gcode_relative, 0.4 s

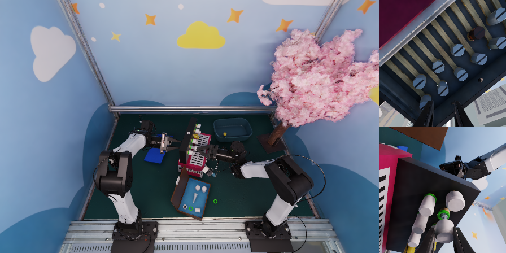R 319 8 196, 27 96 0, -36 10 93, 24. L 343 109 204, -2 -99 -14, 77 -11 62, 27. Camera -131 65 903, 65 -1 -76, -1 -100 1

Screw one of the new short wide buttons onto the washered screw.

T1 G91 G1 X-0.2 Y0.1 Z0.5 A0.0 B0.1 C0.1 S0.0
T2 G91 G1 X0.5 Y0.1 Z-0.2 A0.0 B0.0 C0.0 S26.5
